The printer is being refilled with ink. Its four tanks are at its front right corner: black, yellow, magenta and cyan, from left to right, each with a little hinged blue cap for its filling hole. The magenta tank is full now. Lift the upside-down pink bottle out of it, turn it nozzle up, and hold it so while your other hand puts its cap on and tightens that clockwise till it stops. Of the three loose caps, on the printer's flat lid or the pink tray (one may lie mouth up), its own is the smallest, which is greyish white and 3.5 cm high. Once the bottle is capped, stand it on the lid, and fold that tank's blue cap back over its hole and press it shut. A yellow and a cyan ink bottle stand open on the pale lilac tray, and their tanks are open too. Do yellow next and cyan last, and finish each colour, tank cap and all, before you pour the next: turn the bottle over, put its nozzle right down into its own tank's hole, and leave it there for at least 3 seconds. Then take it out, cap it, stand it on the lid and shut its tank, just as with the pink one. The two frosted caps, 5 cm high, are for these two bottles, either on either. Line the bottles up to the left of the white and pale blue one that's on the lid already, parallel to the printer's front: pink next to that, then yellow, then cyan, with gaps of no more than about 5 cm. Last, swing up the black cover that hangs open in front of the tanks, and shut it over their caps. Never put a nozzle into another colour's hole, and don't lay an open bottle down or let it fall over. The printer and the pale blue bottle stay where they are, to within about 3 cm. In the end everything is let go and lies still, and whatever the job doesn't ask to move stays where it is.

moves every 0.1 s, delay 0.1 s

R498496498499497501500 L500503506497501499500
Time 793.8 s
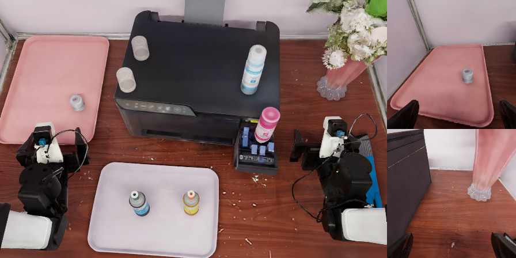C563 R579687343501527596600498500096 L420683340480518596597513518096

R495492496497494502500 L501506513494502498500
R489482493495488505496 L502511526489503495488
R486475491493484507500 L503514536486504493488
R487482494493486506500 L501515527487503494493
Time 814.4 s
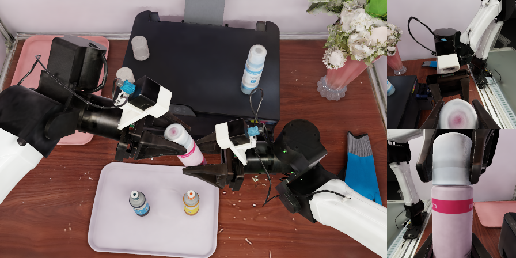C563 R497641306400496498498506600037 L499622305594529484484500401034

R499496503 L500501502
R499497502 L500502502
R499497502 L500502502
R500498502 L500502502
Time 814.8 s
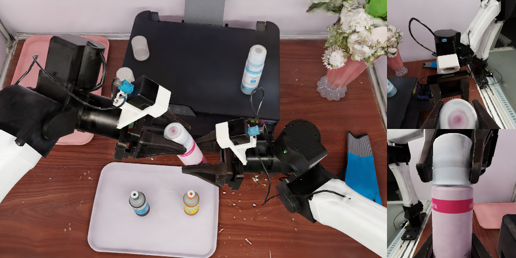C563 R497640306400495499499505600037 L499622305594529485483501401034

R500498502 L501503502
R500499502 L501503502
L501503502
L501503502
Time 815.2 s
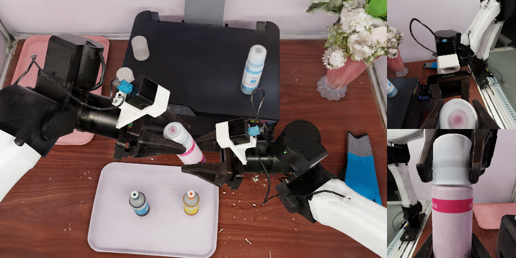C563 R497640306400495499499504600037 L499621305595529485483502401034

L500504502
L500504502
L500504502
R500500499497493499500 L501504501501503501490
R501500498495486499500 L500504500502508501490
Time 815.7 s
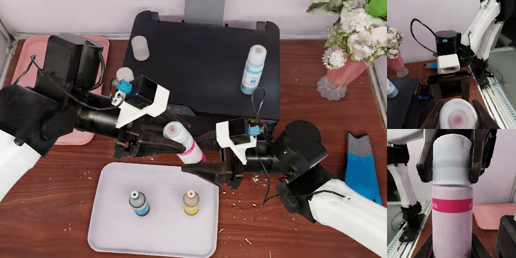C563 R496639307400494499499503600037 L498621306595529485484504401034

R501501496493480499500 L501506500503511502490
R503504490490475498500 L502509496502515501490
R504504484489471497500 L501510490502518500490
R505503481488470497500 L501508488503519499490
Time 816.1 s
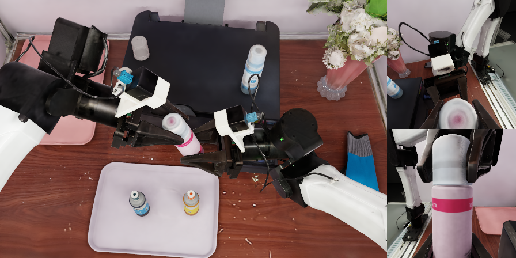C563 R496639309402491484483507598037 L498620309592532478474507404034

R505502482490476496500 L501508488502515499490
R506503482492482495500 L501509487500511499490
R507503484494488495500 L501508488499507499490
R506503488495492495500 L501508491498504501490
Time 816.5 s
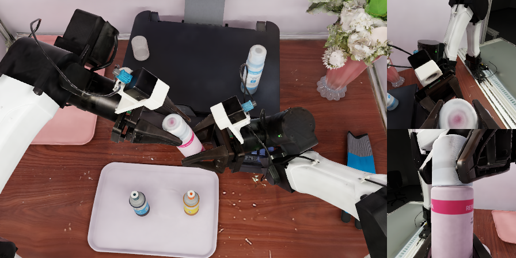C563 R496638307405489472471510595037 L498620307591529470465512407034

R505506492495494495500 L501510495497502503490
R504507494495495495500 L500511497497501504490
R503507496496496495500 L500511499497500504490
R503506498496498496500 L500510500497499504490
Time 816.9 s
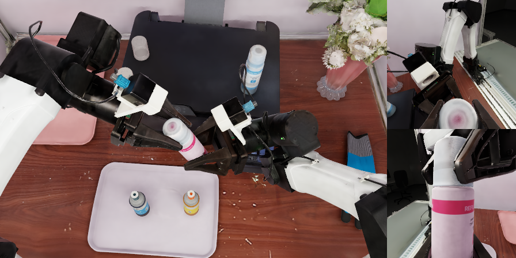C563 R496638305406490468467512593036 L499620305590528467463512408034

R502505499497499497500 L500509501497499504490
R502503500 L499507502498499503490
R501501502 L499505502499499503490
R501500502 L499504502
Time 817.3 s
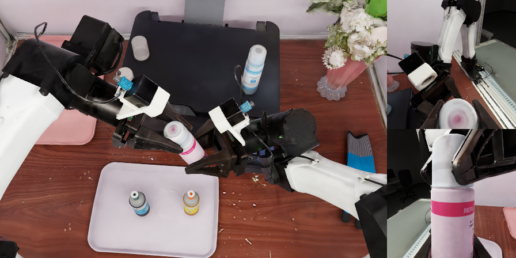C563 R497640304407493465464516592036 L499621305590529466462509408034

R501499502 L499503502
R501498502 L499502502
R501498502 L499502501
R501498502
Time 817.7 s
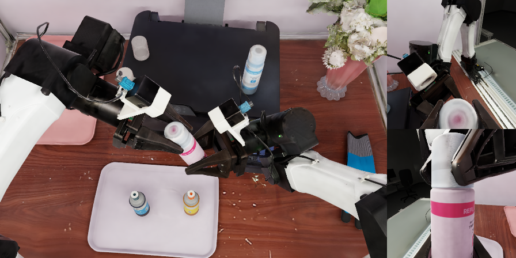C563 R497640304407493465464516592036 L499622305590529466462509408034

R501498502
R501498501
R500498501
R500498502
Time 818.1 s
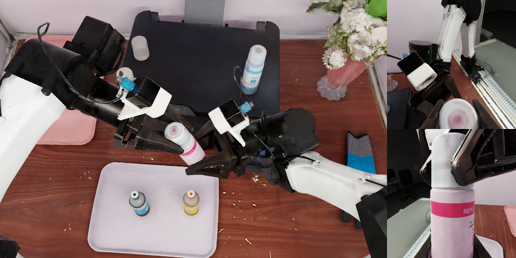C563 R497640304407493465464516592036 L499622305589529466462509408034

R500498502
R500498502
R500498501
R499498501
R499498501 L499501501500499501517
R500498501 L499500501500499501517
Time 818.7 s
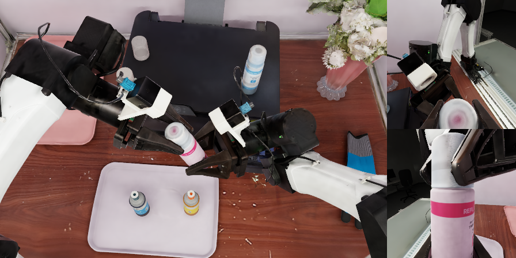C563 R497640304406493465465517592036 L499622305589531467462509408037

R500498502 L500499500499499500512
R499507503498499498500 L502484494497502492500
R497514504494498496500 L503477491496503489500
R497515504494498495500 L503475490497503488500
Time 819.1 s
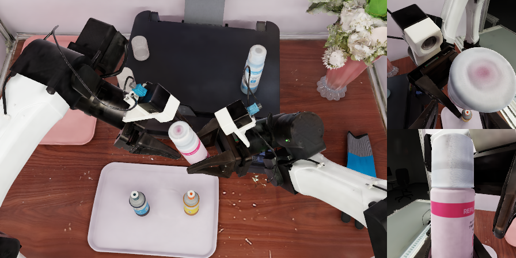C563 R497636303406490467466509594036 L498629307586541470464508407050

R497514505497506496500 L503475492495495488500
R497511505501514497500 L504476493493487488500
R499507504505522498500 L503476494492480489500
R500504503508526499500 L505472498494477489500
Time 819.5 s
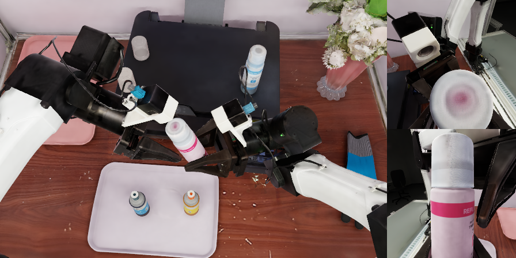C563 R497638305403492477476512596036 L497629305590538479476501403050

R498507504509527499500 L507474504495476490500
R498511508508528498500 L509479508493476492500
R499512510507529497500 L509482509493475493500
R500509510508530498500 L507483508493475493500
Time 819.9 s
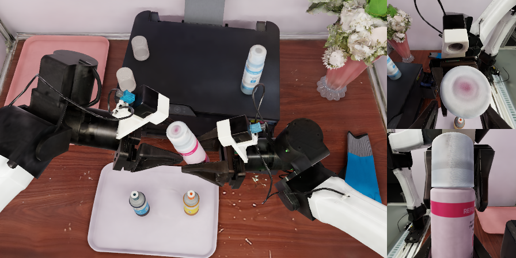C563 R496638305400493502501504600036 L497627306594535502504495400050

R502506509510530498500 L505483506494474493500
R503505509510530499500 L503482506495474494500
R504504507508521499500 L503483507497481494500
R505503506506514499500 L502485507499489494500
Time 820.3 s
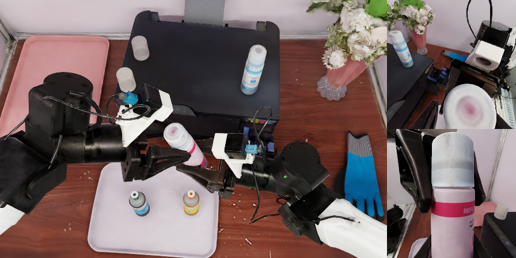C563 R496639307404494527527496596036 L498626306591536522528488405050

R505502505504508499500 L502488505501495495500
R503502500503503499500 L503490500502499496500
R502501496 L504489497503502496500
R501500494 L505489495503503495500
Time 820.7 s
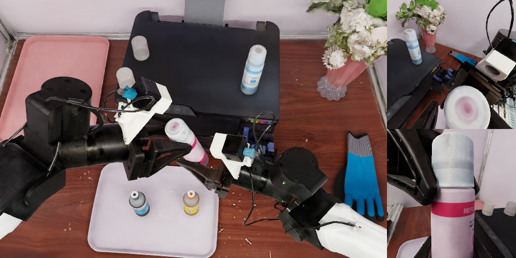C563 R497640310406494534535494594036 L498626309589536528535486407050

R501500494 L504489496503503496470
R500500494 L503490496503503496470
R499500494 L501491498503502497483
R498500494 L500492500503501498485
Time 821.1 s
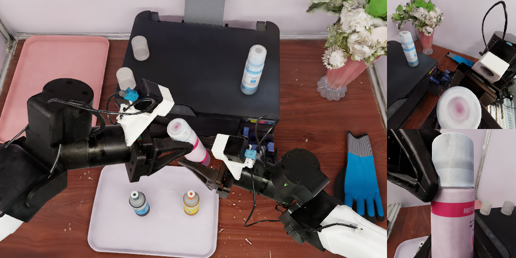C563 R498640310407494536536493593036 L499625307591534526532485406036

R498500495 L500492500503500498485
R498501495 L500493501503500498485
R498501494498491500500 L500493500505507498490
R497502493496485500500 L500493500507513498490
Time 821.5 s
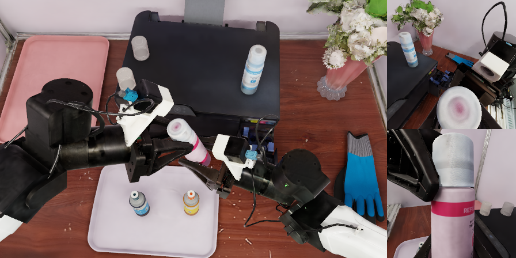C563 R498639309406492534535492593036 L499624307592532524530485406036

R497503492493479500500 L501494499508519499490
R496506492490474498500 L501497499510522500490
R495507489488471498500 L502497496511524501490
R495507485487469498500 L501498491512526500490
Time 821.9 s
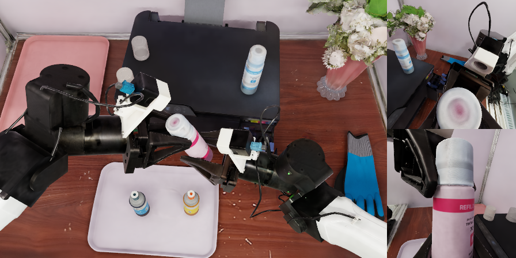C563 R498638311403492523524493597037 L499623309594530513517489402036

R495508483486468497500 L501499488511528500490
R496508481485467497500 L501500487510529500490
R497508481487473497500 L501500486508524499490
R498508482489479497500 L501501486505517499490
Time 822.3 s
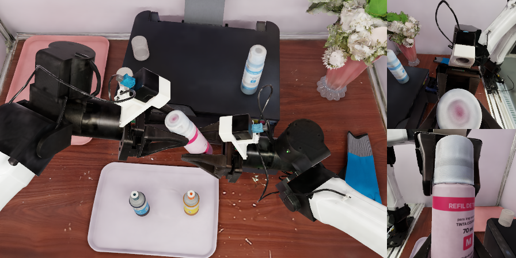C563 R497638311400492504504500600036 L499623310595531497498498400036

R498507482492484496500 L501501485503512498490
R498506486493487497500 L501500489502509498490
R498506490494490497500 L501500492501507499490
R499506493494491497500 L501500494500505499490
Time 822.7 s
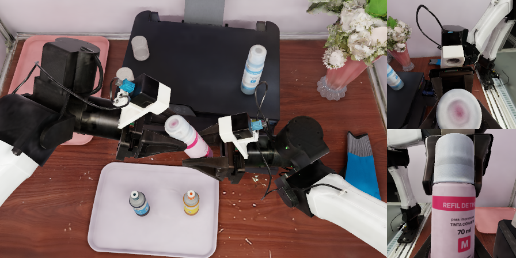C563 R497638308400492496496502600036 L499623307595530492491501400036

R499506495495493497500 L502500496499504500490
R499506496496495497500 L502501498499503500490
R499506498497497498500 L502501498
R499505499 L501500499
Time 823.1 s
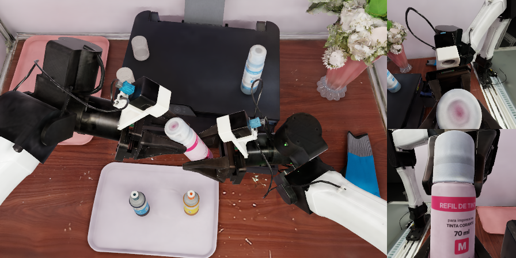C563 R497639306401493491490506599036 L499623306595531489488501401036

R499503500
R500502501 L501498499
R500502501 L501497500
L501497500
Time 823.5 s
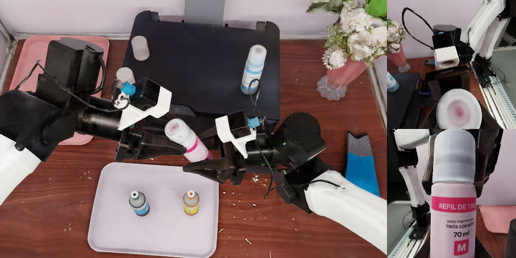C563 R497639306401494490489507599036 L499623306594531488488500401036

L501497500
L501497500
L501497500
L501497500
L500498500
L500498501
L500498501
R500501501500501500522 L501498500
R500501501500501500522 L501498500
R500499504500503500514
R501493509501506502500 L497512500494498504490
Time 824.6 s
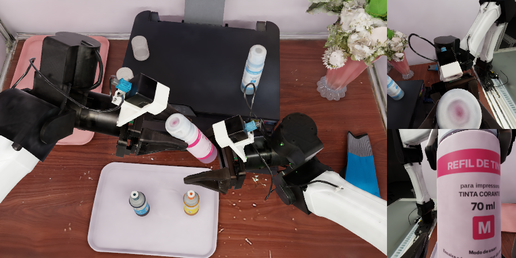C563 R497642303401496484484510598057 L500619307596526488486508401036

R501491510502507502500 L497516499493497505490
R501490509502506503500 L497516498493498505490
R511491509503507500500 L498514498494498505490
R521491509503507498500 L498509500496498504490
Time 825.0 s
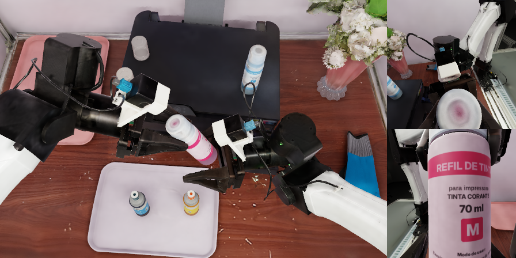C563 R497642305401496488488510599057 L499621306595528487486503401036

R534494509501509493500 L498506500498498503490
R541499508499511489500 L499504501
R532504504497507489500 L500502501
R522510501492508488495 L503502508500497501490
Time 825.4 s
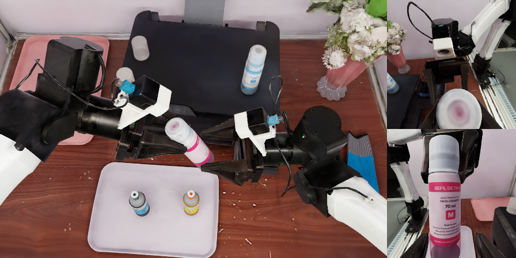C563 R508639309400503502503507600057 L499623306595530488488500401036

R513514501488509488495 L506502516500495502490
R512515502486512487493 L511505529500490504490
R513511504487514487500 L516507541500486505490
R512507505489513489500 L517504541501486505490
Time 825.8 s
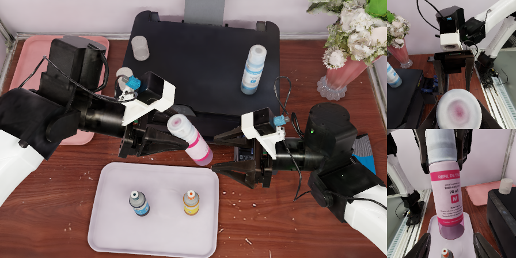C563 R511643309402515511513517598049 L501626311594535494495496400036

R512508505489513490495 L517501544502485505490
R512509505489513490495 L517499546502484505490
R511506505490512491500 L517499545503484504490
R511503505491512491500 L518502547502484505490
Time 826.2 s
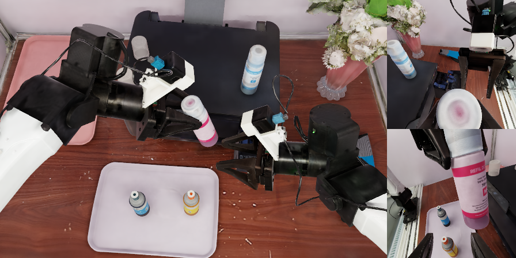C563 R515647311406528521528526593045 L505629323591542506510494401036

R511502504491513491500 L518503548502483506490
R510502503491512492500 L517500547502484505490
R510503503490513491492 L516502548502483506490
R509503502490513491492 L516503548501482506490
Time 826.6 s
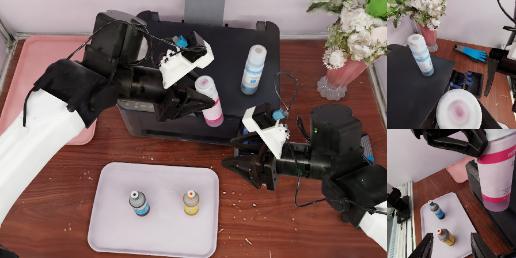C563 R518649312413539530542529586041 L510632335585549519525494403036

R509502502490512492500 L515503545501483506490
R510502502490512492495 L515507545500483506490
R510502502490513492495 L514508546499482507490
R509501501491512492500 L513508544499483507490
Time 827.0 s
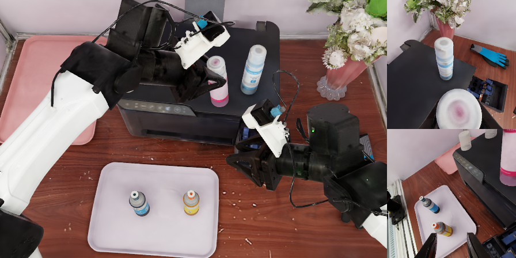C563 R521652313422552536557532576033 L516634350577555533542496409036

R510503502489514491500 L513511542499483507490
R513505503487516490500 L511516540499483507490
R514507504486518488492 L508520530499487506490
R515510505485519487492 L504523520499491504490
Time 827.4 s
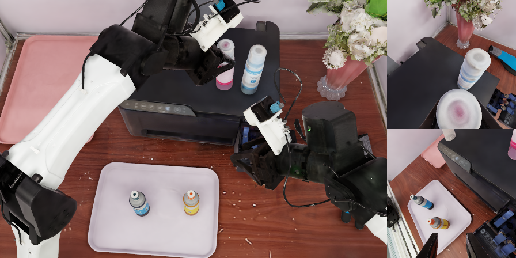C563 R524653314433562541569532565029 L520638360568560541553498415036

R515512504484520487492 L500517511500495502490
R517512504484520487495 L501507508502497500490
R517512503484520487493 L502501507503498499490
R518511503484521487500 L501501505
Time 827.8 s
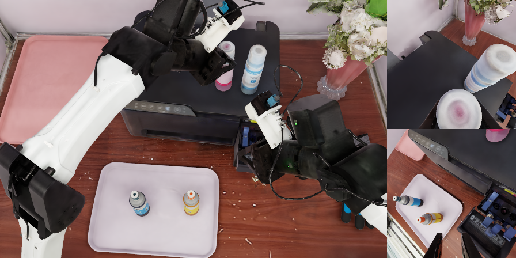C563 R528657316450576541584529546019 L520642361566562542555498417036

R517511502485521487494 L501501504
R517511501485521487500 L500501503
R517511501485520486494 L500505503
R518510501485520486500 L500510502
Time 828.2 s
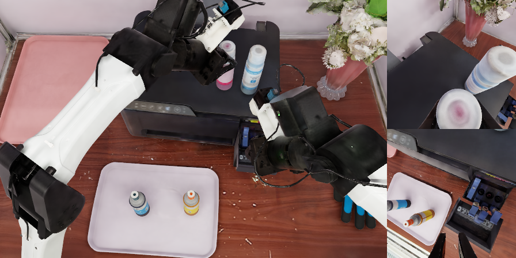C563 R532660317469588537594522526012 L520642362567561543556498417036

R518510501485520486495 L500509502
R519510499484521486500 L500508502
R519510498484520486500 L500508502499499502518
R518510497485520486500 L499509502499499502518
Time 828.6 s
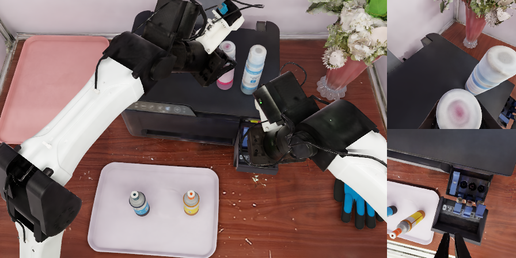C563 R537663320488595528599511506005 L520642362567560544556499417039

R516509495487517488495 L499508502499499502515
R514506494489514490495 L501505501
R511503494493509493500 L497500497
R507500495496506496500 L492497494
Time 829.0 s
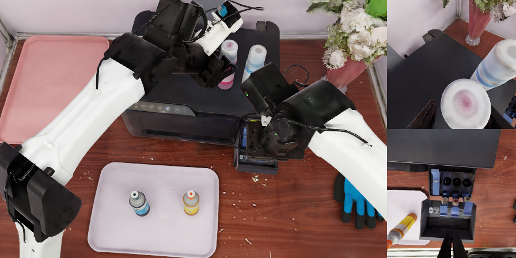C563 R540665319500598519600501492000 L519644362565561545557500418053

R505499496497504497500 L486493490
R504499497498503498500 L483482487
R503499498498502498500 L483470486504501497500
R502499498 L483464488505501496500
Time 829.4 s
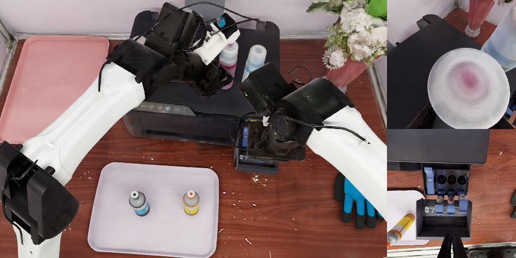C563 R541665319502598518599500489000 L517649359563566542557498418053

R502500499 L484467491505501496500
R501500499 L486476492503502497500
L488482492502502498500
L489483492502502498500
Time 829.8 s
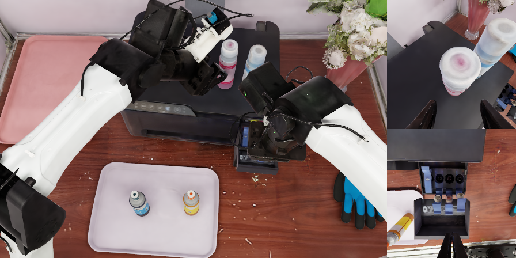C563 R541665318504599516599498488000 L514644357563564544558499418053

L488482491502502497500
L489479491503502497500
L491478493503502497500
L494478495504502497500
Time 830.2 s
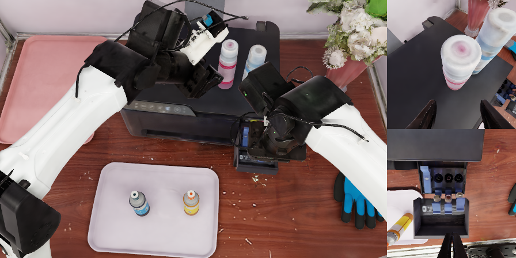C563 R541665318504599516599498488000 L512644356563564543558498418053

L495481496503502497500
L495482496503502497500
L495482496503502497500
L495482496503502497500
L496483497503501497500
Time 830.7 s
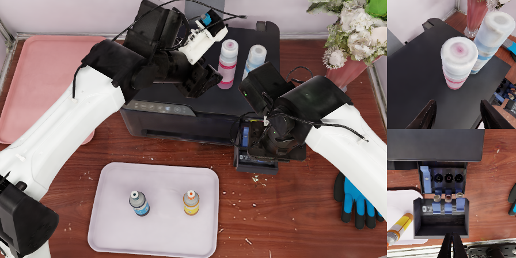C563 R541665318504599516599498488000 L511641355564563544557499418053

L498488498502501498500
L500496499
hold
L500503501
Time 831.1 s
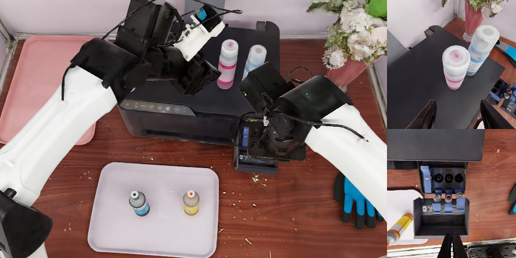C563 R541665318504599516599498488000 L510639354566561544556499417053

L500503502
L500503502
L500503501
L501503501
L501503501
L501503501
L501503501
L501503501
R498509499 L498503492500499500500
R496518497498500501500 L496504483500498500500
R497525496 L493502469501496499500
R498527496 L491488462505495497500
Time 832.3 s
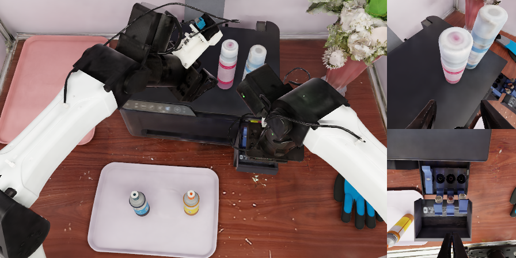C563 R541670318504599515599497489000 L507647349562566541558497418053

R497524497498500501500 L493478460507495495500
R496516499500500502500 L494475462508494494500
R497511501502500502500 L493482465507493495500
R498509502503500501500 L492491464505492496500
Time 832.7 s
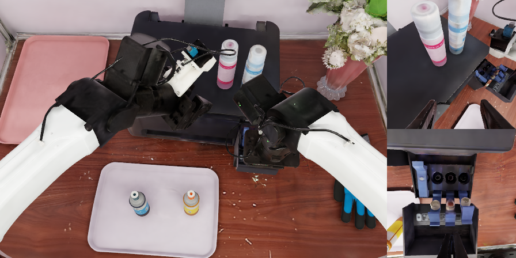C563 R540674318504599516599497489000 L505644336563563546559499419053

R500507503506500501500 L491495463505491496500
R501504505508501500500 L490496463505490496500
R503501507511501500500 L490496465505490495500
R502496508510501500500 L490497467506489495500
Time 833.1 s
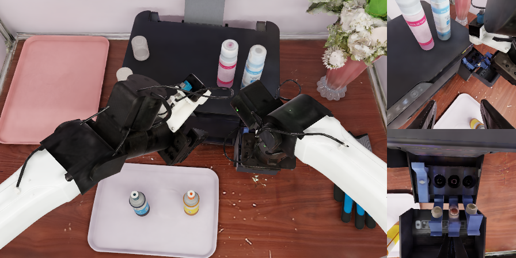C563 R540677318505598518599497490000 L503646321561562549562500422053

R502495508509501501500 L489500468506488495500
R502495507506502501500 L489503468505487495500
R502496506506502501500 L489506470505486494505
R502496505505502501500 L489508472505484494505
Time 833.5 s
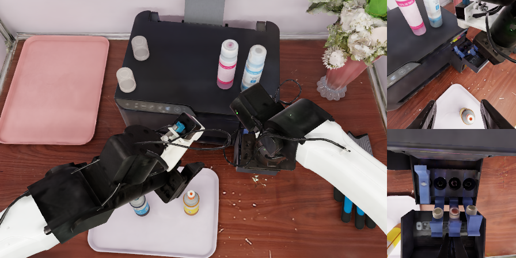C563 R540676319505597522599497490000 L500652305559559555567502426057

R502497505505502501500 L489510473505484494500
R502497504504501500500 L489511475506483494500
R502498502 L488513477506482493500
R502499501 L487514479506481493500
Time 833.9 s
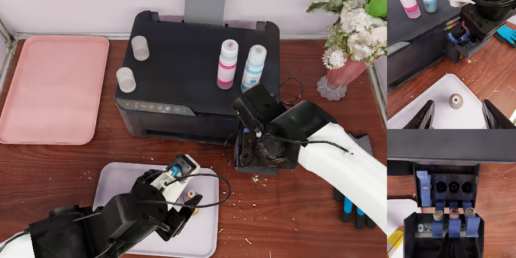C563 R540675321504596526599498489000 L498658294555557560572504431058

R502499501501500500500 L489519485506479492500
R502497502502500500500 L490523490506478492500
R502495503503500499500 L491526493506478492500
R502494507500500500500 L495531501506479492505
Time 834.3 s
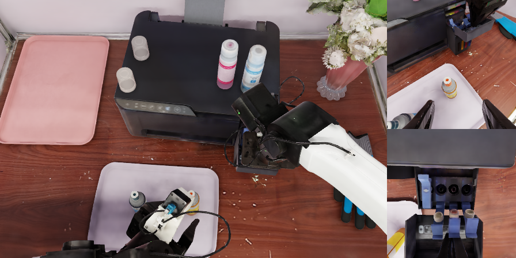C563 R540675321504596528599499489000 L497669286548554569580505440058

R502493510497500500500 L497532507507480491505
R501492510496499500500 L499526510506482491500
R501495512500502501500 L502519511506485491500
R501501509503505501500 L504512512506487490500
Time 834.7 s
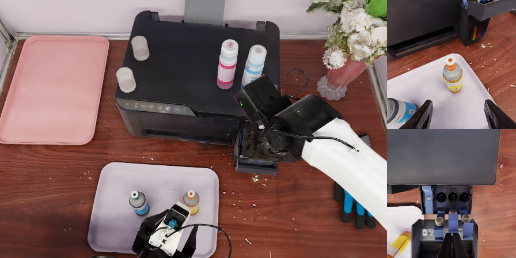C563 R540672325504595530599500487000 L496682287538551577588506452063

R502502512508508502500 L503505509505491492500
R502500518513512502500 L501499507504493494500
R503497523518513504500 L500493504504495495500
R502494529521514505500 L499494504504496496500
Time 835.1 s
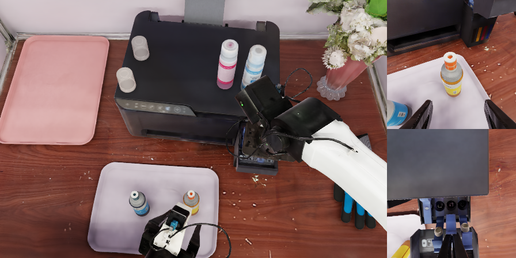C563 R542673328506592538598503478000 L497684288537548579590502456063

R502497531521512505500 L497496503503496498500
R501500534519511505500 L496497503503497499500
R500498527514507504500 L496498502502497500500
R498495520510505503500 L497500502
